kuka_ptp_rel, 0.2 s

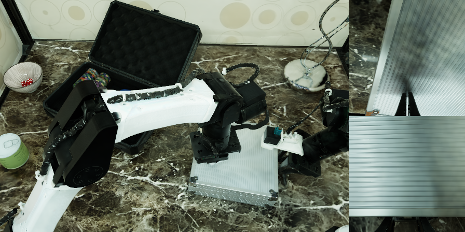R joints -5 87 44 -46 -27 -86, 241 -252 45, 7 46 -88, 99 -17 -1, 30. L joints -61 127 109 -68 0 -70, 230 -78 78, 3 -5 -100, 20 -98 6, 4. Camera -130 0 719, 61 3 -79, 4 -100 0

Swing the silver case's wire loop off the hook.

R: PTP_REL {A1 0.20, A2 0.17, A3 0.11, A4 -0.09, A5 -0.02, A6 0.06}
R: GRIP(25.3)
L: PTP_REL {A1 0.05, A2 0.09, A3 0.15, A4 -0.15, A5 0.13, A6 0.05}
L: GRIP(3.6)
